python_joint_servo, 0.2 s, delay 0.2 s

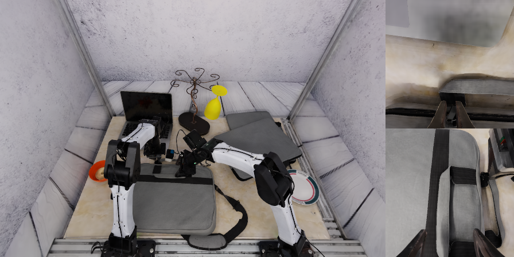R joints 46 123 98 -35 -28 -35, 309 127 101, -2 64 -77, 100 0 -3, 56. L joints -9 124 96 -64 0 -13, 403 243 43, -1 1 -100, 6 -100 -1, 10. Camera -128 63 876, 66 0 -75, 0 -100 1
right.servo_j([0.810, 2.153, 1.710, -0.603, -0.483, -0.616])
right.gripper.move(0.056)
left.servo_j([-0.163, 2.160, 1.683, -1.111, -0.004, -0.221])
left.gripper.move(0.010)

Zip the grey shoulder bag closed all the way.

right.servo_j([0.811, 1.902, 1.506, -0.608, -0.460, -0.589])
right.gripper.move(0.067)
left.servo_j([-0.158, 2.165, 1.691, -1.112, -0.005, -0.217])
left.gripper.move(0.000)
